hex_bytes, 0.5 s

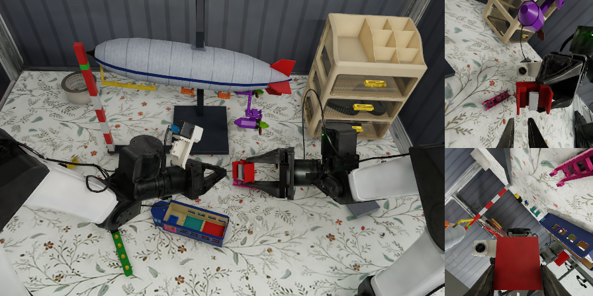R 94 587 411, -96 22 15, 6 73 -68, 44. L 22 589 408, 87 28 40, 49 -61 -62, 13. Camera 696, 4 78 63, 100 -5 0

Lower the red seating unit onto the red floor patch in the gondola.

8008008008008008009FA80880F8A08227FC812DA2
